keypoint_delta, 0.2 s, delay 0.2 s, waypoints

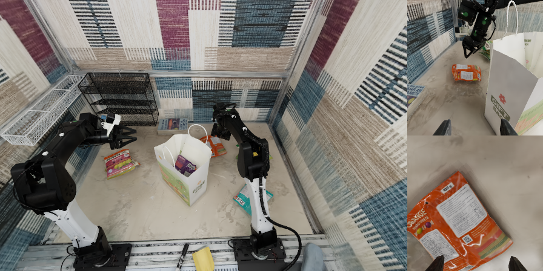R 104 699 638, 1 94 34, 96 9 -26, 58. L -301 535 493, 94 20 27, 28 -1 -96, 44. Camera 807, 1 73 68, 100 -1 0

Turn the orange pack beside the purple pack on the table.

R476528515513494522457520433 L500500500501499496499498504
